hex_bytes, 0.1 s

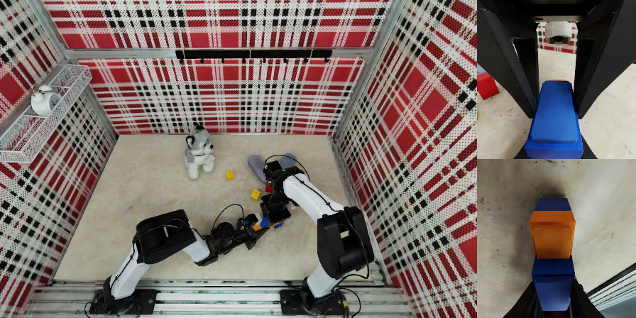R 106 800 367, -19 98 -10, 43 -1 -90, 31. L 90 836 360, 88 15 45, 45 1 -89, 31. Camera 887, 0 78 63, 100 1 0

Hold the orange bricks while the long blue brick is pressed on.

80B7FC7F78007DD7F2FFF8118038097FD80D801BA8
